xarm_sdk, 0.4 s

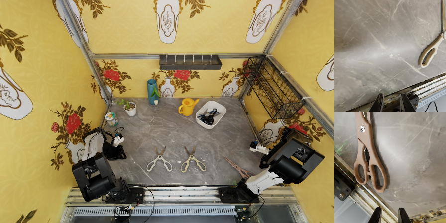R 136 -460 84, -21 25 -94, 62 -72 -33, 19. L 177 332 101, -2 -41 -91, -4 -91 41, 19. Camera -126 69 888, 63 1 -77, 0 -100 -1
right.set_servo_cartesian([135.7, -460.4, 84.4, -160.8, -0.3, 40.5])
right.set_gripper_position(185)
left.set_servo_cartesian([177.0, 331.8, 100.8, 155.6, 0.1, -2.4])
left.set_gripper_position(184)

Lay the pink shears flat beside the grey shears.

right.set_servo_cartesian([126.9, -454.7, 85.2, -157.8, 0.3, 42.1])
right.set_gripper_position(176)
left.set_servo_cartesian([146.8, 373.5, 104.4, 155.7, 0.5, -2.2])
left.set_gripper_position(176)
